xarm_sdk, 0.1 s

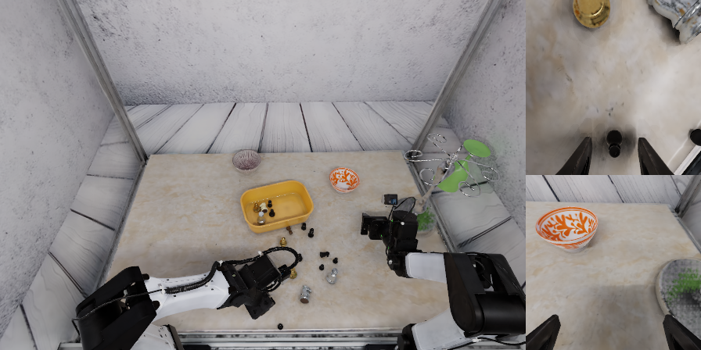R 392 -319 81, 88 -7 -48, -5 -100 5, 96. L 150 65 23, 17 -28 -94, -85 -53 0, 41. Camera -122 55 887, 66 1 -76, 0 -100 -1
right.set_servo_cartesian([392.3, -318.7, 80.6, 174.6, -61.3, 1.7])
right.set_gripper_position(850)
left.set_servo_cartesian([150.2, 65.1, 22.5, 179.8, -19.4, -57.8])
left.set_gripper_position(365)

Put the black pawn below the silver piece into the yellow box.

right.set_servo_cartesian([392.4, -318.8, 80.8, 174.5, -61.3, 1.7])
left.set_servo_cartesian([150.7, 65.4, 24.6, 179.8, -19.7, -57.9])
left.set_gripper_position(370)
